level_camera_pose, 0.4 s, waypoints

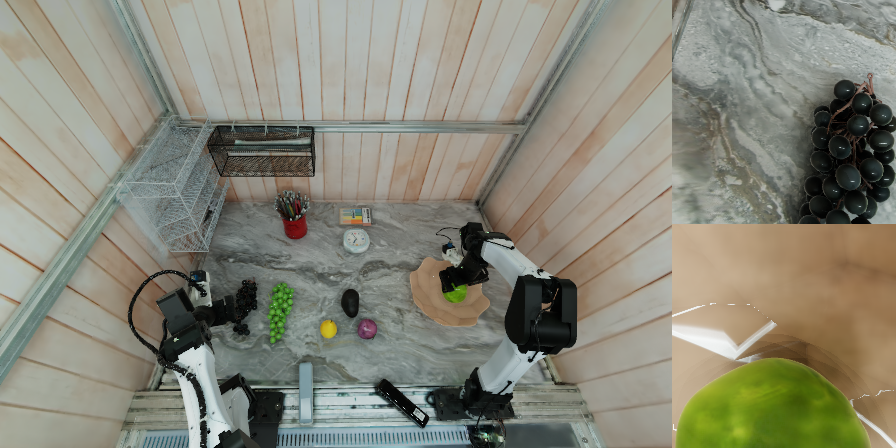R 396 839 415, 1 100 -1, 97 -1 26, 90. L -343 759 323, -12 71 70, 98 -1 18, 91. Camera 910, 0 78 63, 100 0 0
R599710354501600499597499526090 L414690331488571570598499518091

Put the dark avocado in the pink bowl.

R584699351501600499598499521090 L414690331487571570598499518092
